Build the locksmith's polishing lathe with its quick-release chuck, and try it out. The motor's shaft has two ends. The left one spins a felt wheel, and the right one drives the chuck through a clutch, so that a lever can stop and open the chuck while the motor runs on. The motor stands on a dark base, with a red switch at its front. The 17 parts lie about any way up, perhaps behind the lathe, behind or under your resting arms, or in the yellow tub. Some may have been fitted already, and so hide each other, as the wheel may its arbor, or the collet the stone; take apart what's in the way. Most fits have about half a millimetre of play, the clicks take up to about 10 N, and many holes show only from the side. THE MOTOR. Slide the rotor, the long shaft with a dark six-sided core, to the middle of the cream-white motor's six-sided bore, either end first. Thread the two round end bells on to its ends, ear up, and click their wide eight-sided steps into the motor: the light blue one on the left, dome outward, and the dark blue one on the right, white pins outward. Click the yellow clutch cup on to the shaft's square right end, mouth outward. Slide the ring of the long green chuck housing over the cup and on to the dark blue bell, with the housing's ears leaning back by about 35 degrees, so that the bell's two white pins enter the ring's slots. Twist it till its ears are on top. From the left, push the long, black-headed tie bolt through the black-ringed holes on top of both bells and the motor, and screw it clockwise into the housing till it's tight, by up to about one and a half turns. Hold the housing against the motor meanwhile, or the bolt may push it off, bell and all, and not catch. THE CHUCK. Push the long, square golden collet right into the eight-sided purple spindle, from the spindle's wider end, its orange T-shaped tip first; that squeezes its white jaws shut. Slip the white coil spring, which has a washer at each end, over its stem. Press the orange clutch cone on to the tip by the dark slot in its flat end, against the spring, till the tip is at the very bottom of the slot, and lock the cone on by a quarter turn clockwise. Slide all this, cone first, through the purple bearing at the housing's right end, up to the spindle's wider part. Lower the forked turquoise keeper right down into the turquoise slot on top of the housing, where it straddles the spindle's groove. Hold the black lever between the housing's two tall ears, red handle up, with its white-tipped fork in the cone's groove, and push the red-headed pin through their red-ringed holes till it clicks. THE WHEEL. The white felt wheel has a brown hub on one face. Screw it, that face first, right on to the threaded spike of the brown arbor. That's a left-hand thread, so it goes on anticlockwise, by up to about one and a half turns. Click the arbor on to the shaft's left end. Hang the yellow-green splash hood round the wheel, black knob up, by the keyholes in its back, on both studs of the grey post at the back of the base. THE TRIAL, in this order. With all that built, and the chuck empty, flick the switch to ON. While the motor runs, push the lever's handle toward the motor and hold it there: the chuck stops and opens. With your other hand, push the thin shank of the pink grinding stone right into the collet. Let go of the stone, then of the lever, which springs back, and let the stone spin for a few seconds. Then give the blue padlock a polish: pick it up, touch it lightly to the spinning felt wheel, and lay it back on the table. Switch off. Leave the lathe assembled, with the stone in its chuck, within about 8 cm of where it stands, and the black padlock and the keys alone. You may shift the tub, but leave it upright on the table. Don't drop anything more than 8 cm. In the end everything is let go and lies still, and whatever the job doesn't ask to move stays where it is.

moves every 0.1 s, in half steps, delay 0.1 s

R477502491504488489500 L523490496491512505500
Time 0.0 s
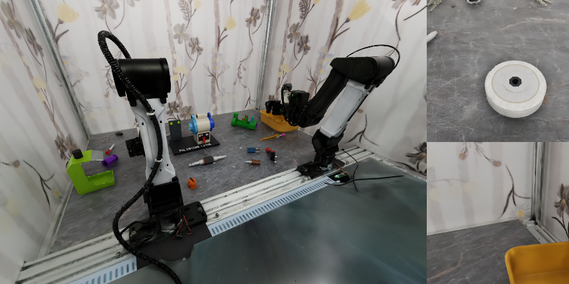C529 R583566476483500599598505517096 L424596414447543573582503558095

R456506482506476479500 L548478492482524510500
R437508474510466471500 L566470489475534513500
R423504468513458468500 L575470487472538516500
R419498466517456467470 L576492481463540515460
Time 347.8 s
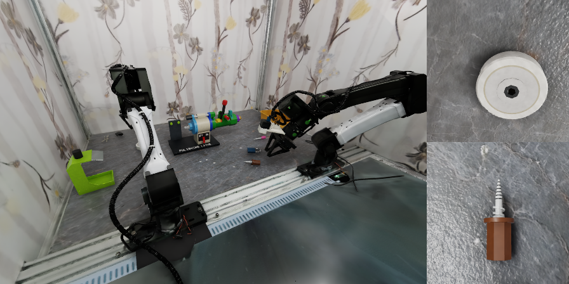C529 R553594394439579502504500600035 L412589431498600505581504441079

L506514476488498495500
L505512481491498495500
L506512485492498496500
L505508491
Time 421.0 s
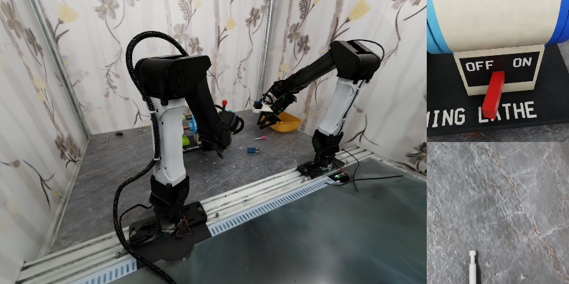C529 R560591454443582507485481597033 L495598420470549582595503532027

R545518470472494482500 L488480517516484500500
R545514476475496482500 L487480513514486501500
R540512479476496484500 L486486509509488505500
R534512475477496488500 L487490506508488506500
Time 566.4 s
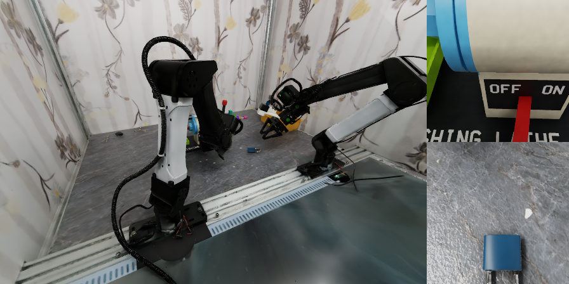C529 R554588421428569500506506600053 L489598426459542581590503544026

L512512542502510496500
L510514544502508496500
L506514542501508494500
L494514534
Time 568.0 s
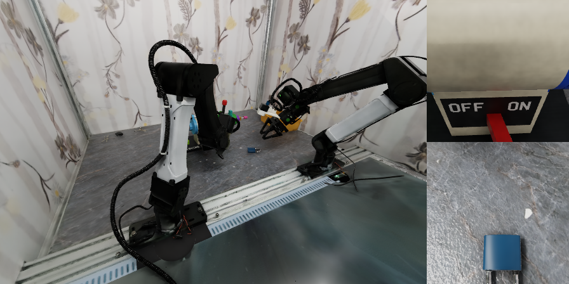C529 R554588421428569500506506600053 L494598430469541586594497535026

L453514506494488505500
L454516504494488505500
L454514504494488505500
L454514504494488505500
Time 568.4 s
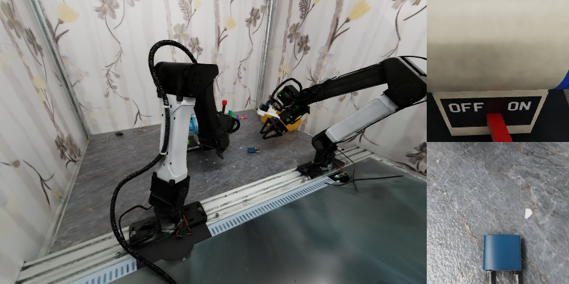C529 R554588421428569500506506600053 L494598430469541586594497535026

L461516509494488505500
L469514513494488505500
L481504487494488505500
L492492462494488505500
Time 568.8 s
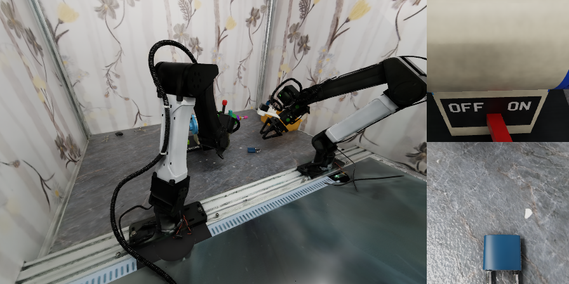C529 R554588421428569500506506600053 L494598430469541586593497535026

L494490458494490505500
L497470443495492504500
L503456435
L497444424
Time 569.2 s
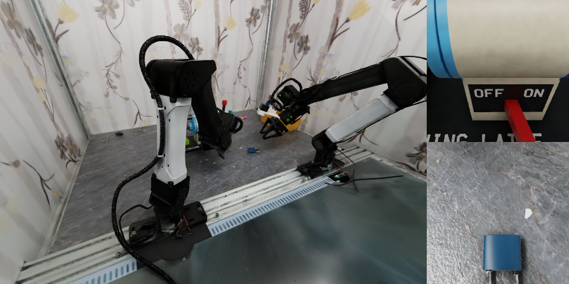C529 R554588421428569500506506600053 L493594422464541584592500539026

L490440422
L487470443493496504500
L485500466490496506500
L487524482488498507500
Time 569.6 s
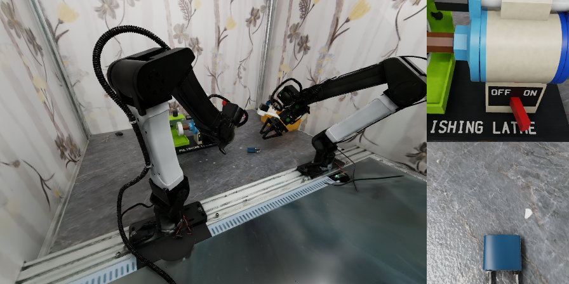C529 R554588421428569500506506600053 L493583414465539585592496540026

L493524488490498506500
L496518493493500504500
L497512497494500502500
L502510499
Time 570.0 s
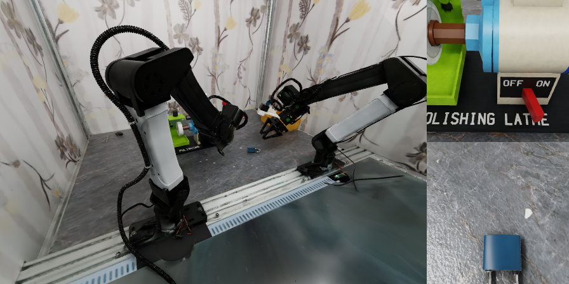C529 R554588421428569500506506600053 L492585413463541583591499541026

L502508499
L503506500
hold
L504500502
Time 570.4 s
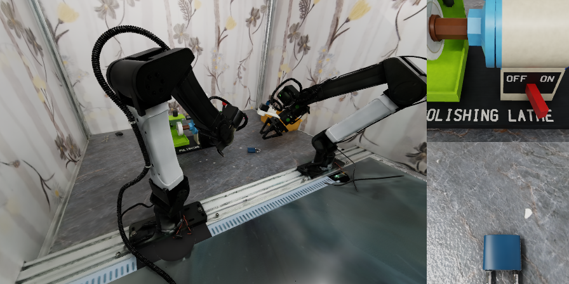C529 R554588421428569500506506600053 L491586412463542583591501541026

L504498502
L504498502
L503498503
L503498503
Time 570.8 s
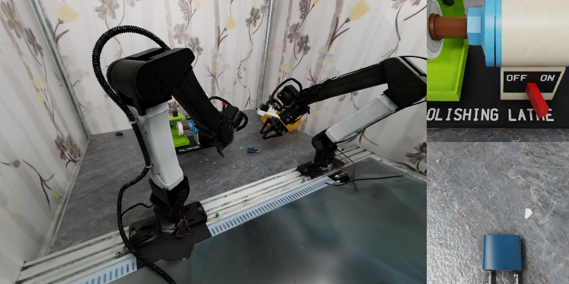C529 R554588421428569500506506600053 L491586412463542583591501541026

L503498503
hold
hold
L503498503
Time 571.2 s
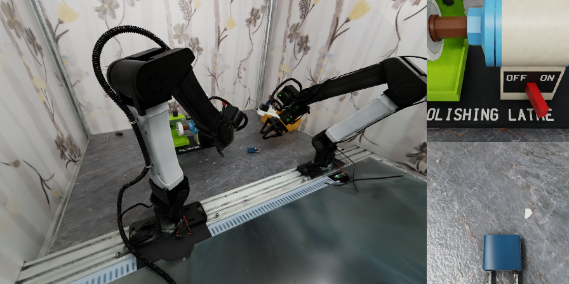C529 R554588421428569500506506600053 L491586412463542583591501541026

hold
hold
hold
hold
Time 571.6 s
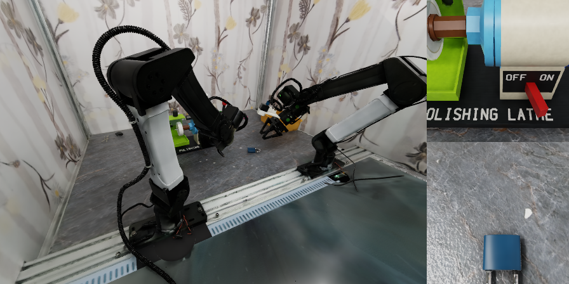C529 R554588421428569500506506600053 L492586412463543583591501540026

hold
hold
hold
hold
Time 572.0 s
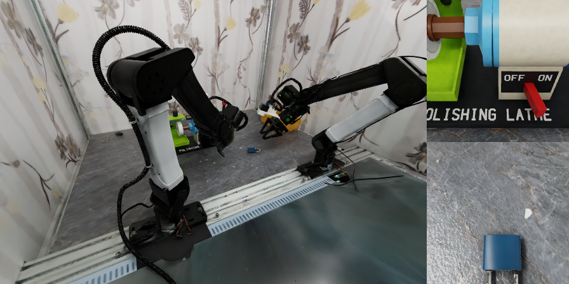C529 R554588421428569500506506600053 L492586413463543583592501540026

hold
hold
hold
hold
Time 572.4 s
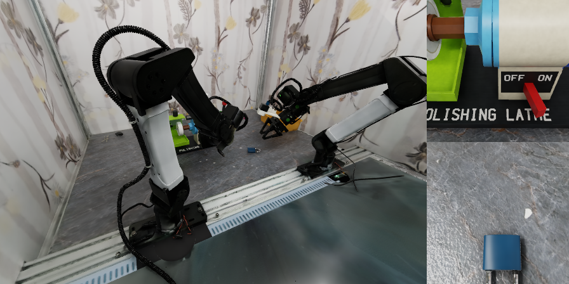C529 R554588421428569500506506600053 L492586413463543583592501540026

hold
hold
hold
hold
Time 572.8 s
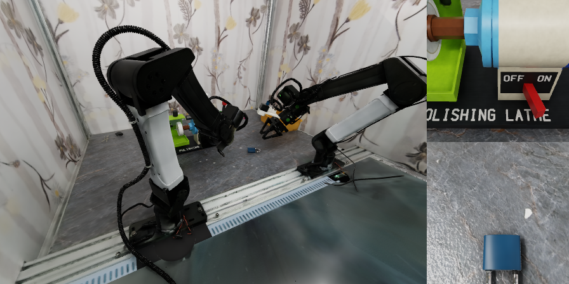C529 R554588421428569500506506600053 L492586413463542583592500540026

hold
hold
hold
hold
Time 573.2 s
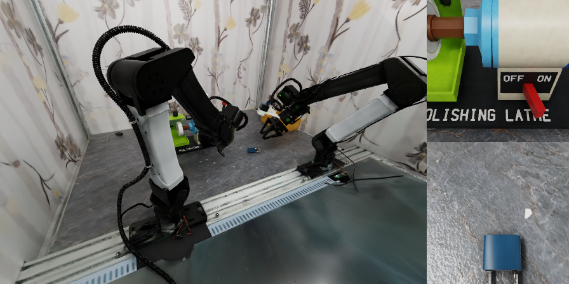C529 R554588421428569500506506600053 L492586413463542583592500540026

hold
hold
hold
hold
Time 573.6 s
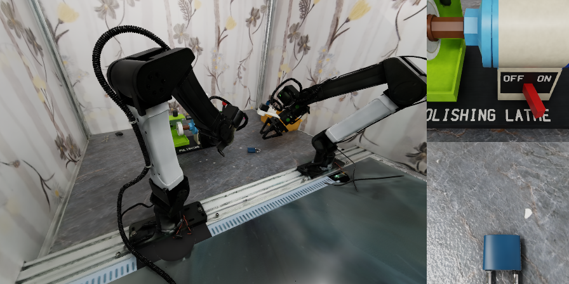C529 R554588421428569500506506600053 L492586413463542583592500540026

hold
hold
hold
hold
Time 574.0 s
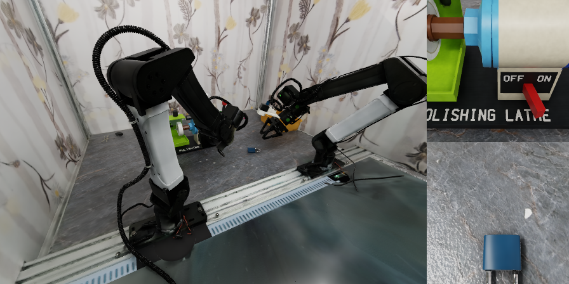C529 R554588421428569500506506600053 L492586413463542583592500540026

hold
hold
hold
hold
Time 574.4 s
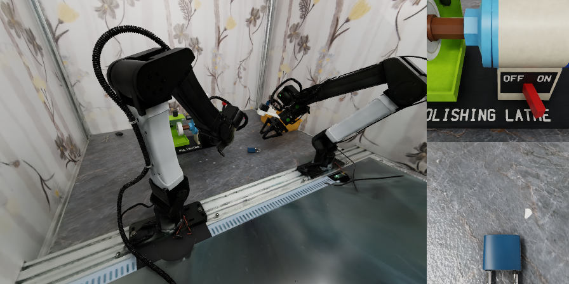C529 R554588421428569500506506600053 L492586413463542583592500540026

hold
hold
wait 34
L504516520500500500514
L506530539500498500514
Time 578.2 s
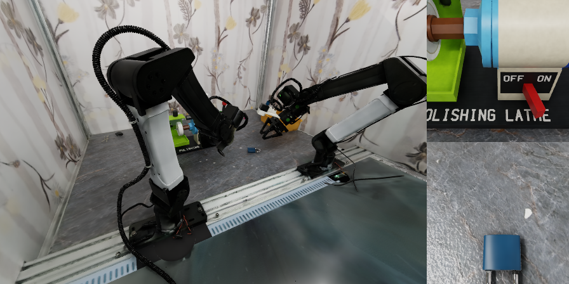C529 R554588421428569500506506600053 L492586413463542583592501540031

L507526536500500500508
L509522539
L512512539506502495500
L513518544506502495500
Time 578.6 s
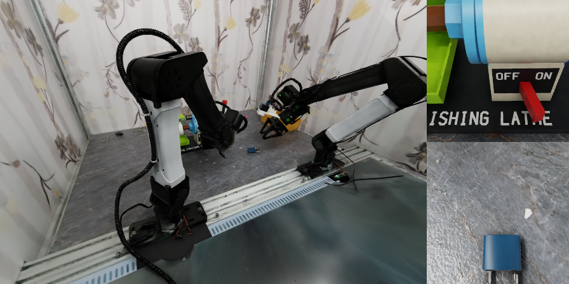C529 R554588421428569500506506600053 L493592419462543582591503541039

L509514529505502496500
L508508525505502496500
L508504525505502496500
L508506525
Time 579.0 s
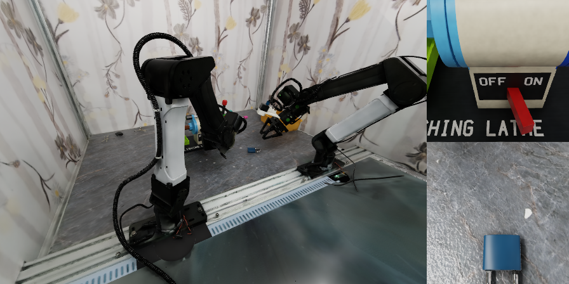C529 R554588421428569500506506600053 L494595423462542583591502541039

L505510522
L505510519
L504510517
L503510519
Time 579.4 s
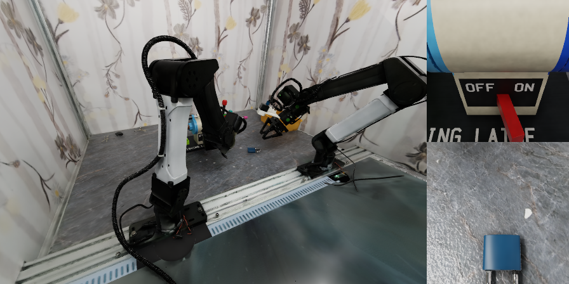C529 R554588421428569500506506600053 L495596425463542583591502540039

L503506516
L502502512
L502500506
L501500504
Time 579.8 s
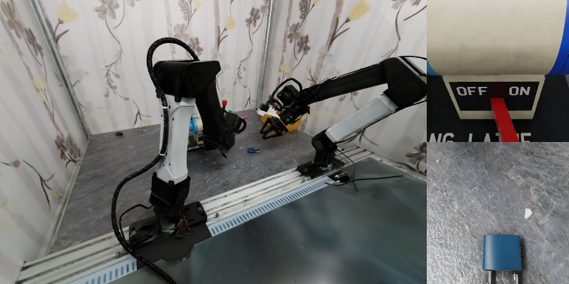C529 R554588421428569500506506600053 L495597427463542583591502540039

hold
hold
hold
hold
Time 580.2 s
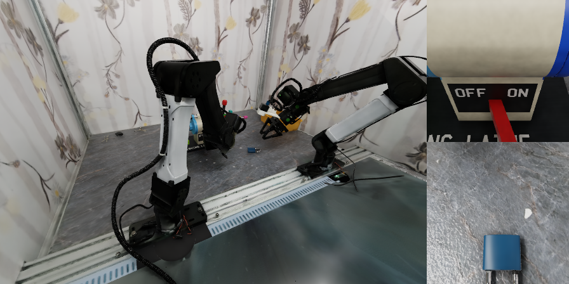C529 R554588421428569500506506600053 L495597427463542583592501540039

hold
hold
hold
hold
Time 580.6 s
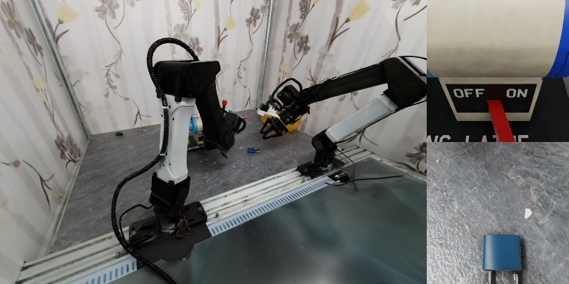C529 R554588421428569500506506600053 L495597427464542583592501540039

hold
hold
hold
hold
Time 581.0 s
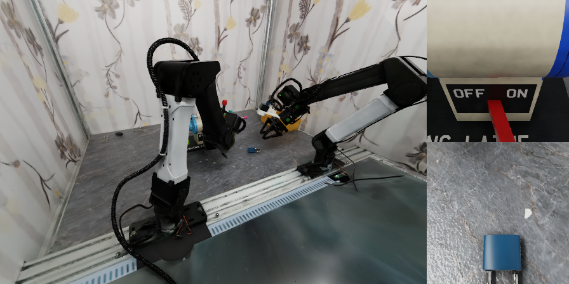C529 R554588421428569500506506600053 L495597427464542583592501540039

hold
hold
hold
hold
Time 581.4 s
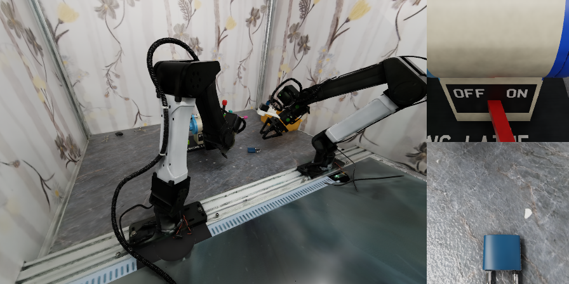C529 R554588421428569500506506600053 L495597427464542583592501540039

hold
hold
hold
hold
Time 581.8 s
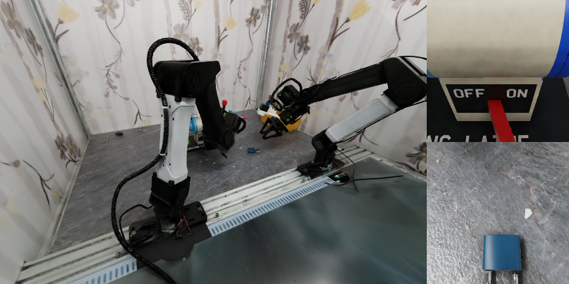C529 R554588421428569500506506600053 L495597427464542583592501540039

hold
hold
hold
hold
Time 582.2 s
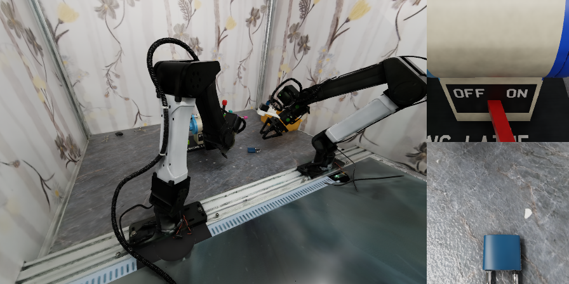C529 R554588421428569500506506600053 L495597427464542583592501540039

hold
hold
hold
hold
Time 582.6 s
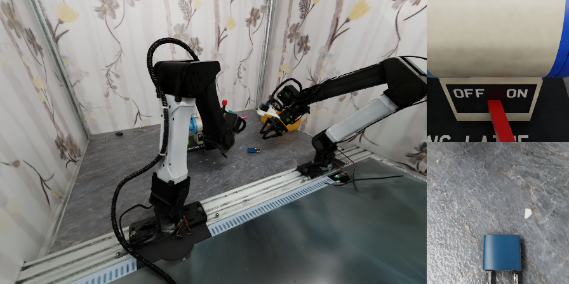C529 R554588421428569500506506600053 L495597427464542583592501540039

hold
hold
hold
hold
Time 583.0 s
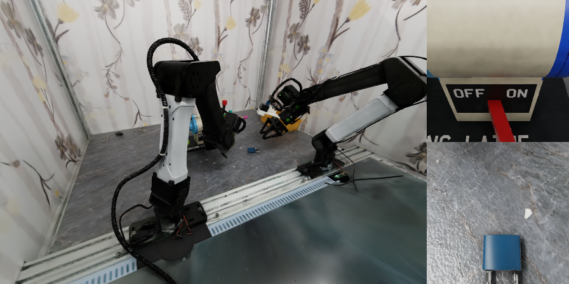C529 R554588421428569500506506600053 L495597427464542583592501540039

hold
hold
hold
hold
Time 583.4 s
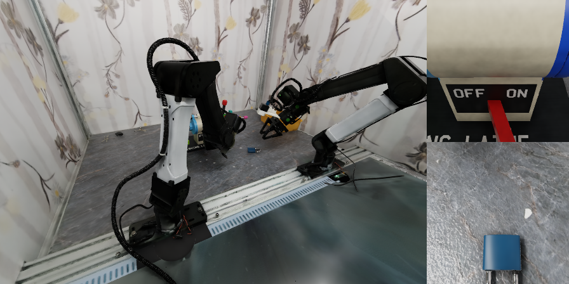C529 R554588421428569500506506600053 L495597427464542583592501540039

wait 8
L495506512
L491512523
L487516534
L490514537
L499504527503504497500
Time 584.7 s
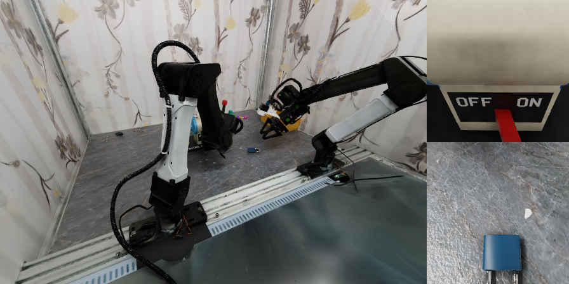C529 R554588421428569500506506600053 L492601431461543581591503542039

L507496518505504496500
L502492506505504496500
L492494499505504496500
L485496494
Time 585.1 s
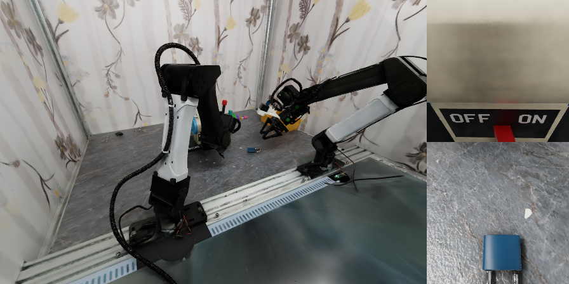C529 R554588421428569500506506600053 L491601433462542582591502541039

L481498490
L484494487
L483490488
L481488487
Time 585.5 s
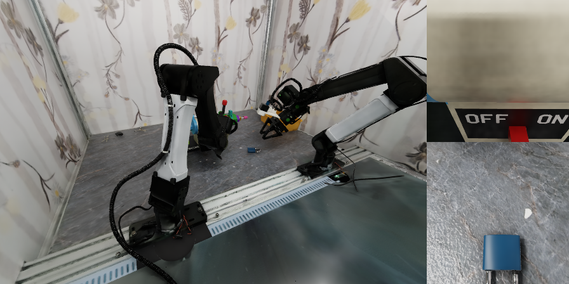C529 R554588421428569500506506600053 L489602432462543582591502541039

L481486490
L484486490
L485484492
L488484492
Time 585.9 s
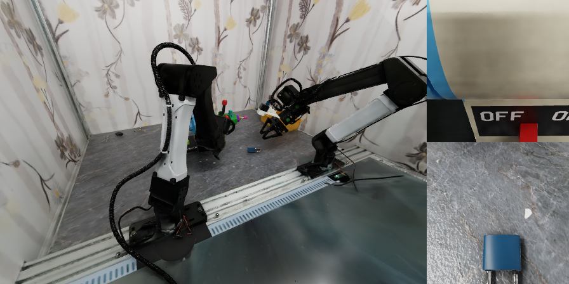C529 R554588421428569500506506600053 L487602431464543583592501539039

L489486493
L489486493
L489484493
L491486495
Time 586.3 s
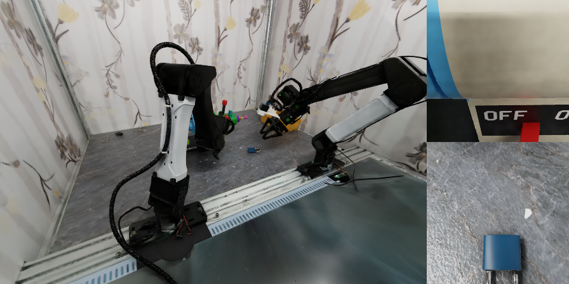C529 R554588421428569500506506600053 L487602430464543583592501539039

L493488498
L494492499
L494494499
L494494499
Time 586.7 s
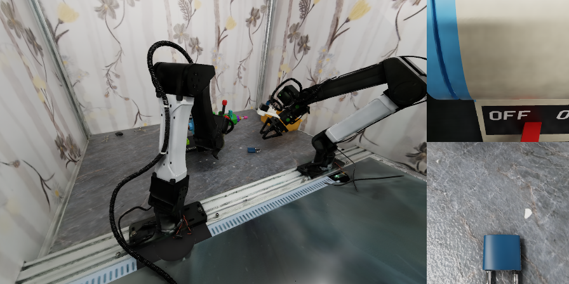C529 R554588421428569500506506600053 L487601430465543583592500539039

L494494499
L494494499
L494494499
L496494501
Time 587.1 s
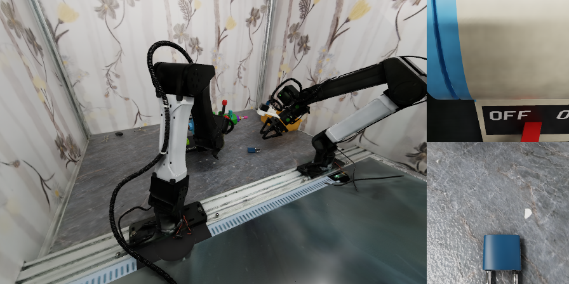C529 R554588421428569500506506600053 L487601430465543583592500539039

L496496501
L496496501
L504496505
L514496507
L517490496
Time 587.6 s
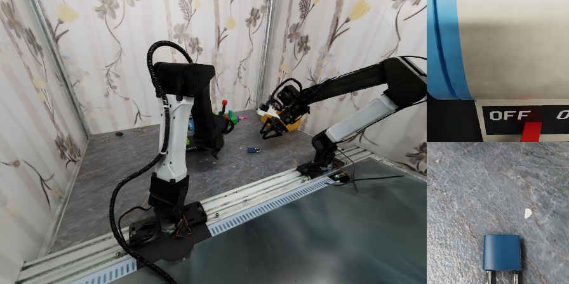C529 R554588421428569500506506600053 L487601430465543583592500539039

L521488488
L530482464
L540480445495504497500
L537498451490506498500
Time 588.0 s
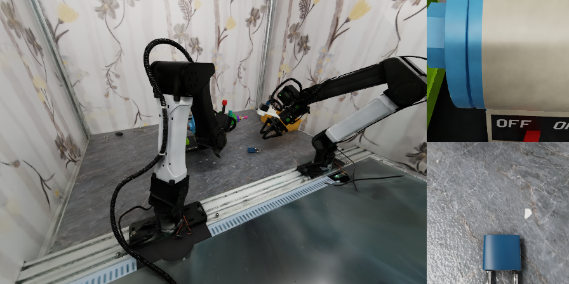C529 R554588421428569500506506600053 L488594427460537584590498544039

L537500448484508500500
L533500446481508503500
L535486439481510503500
L540476435483510501500
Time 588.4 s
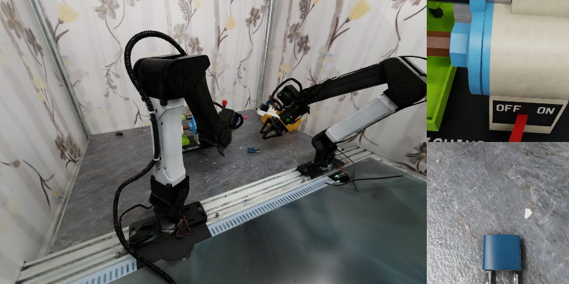C529 R554588421428569500506506600053 L491586420461536585590496544039

L530498454481508503500
L521520472478508505500
L517534486478508505500
L519534492481510505500
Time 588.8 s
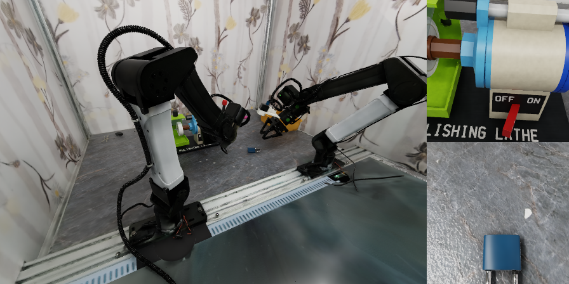C529 R554588421428569500506506600053 L493582415460537584590497544039

L522528495484510503500
L523526496486510502500
L522524498487510500500
L520524499489508499500
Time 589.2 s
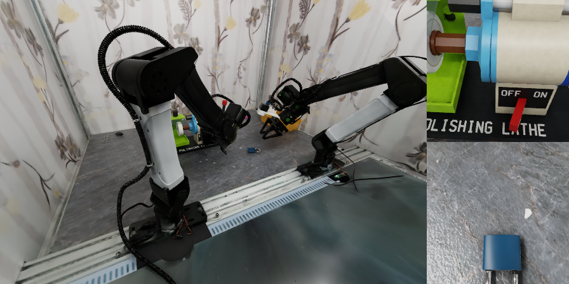C529 R554588421428569500506506600053 L493583414460539583590499543039

L516520500492508499500
L510512499496504498500
L506504501
hold
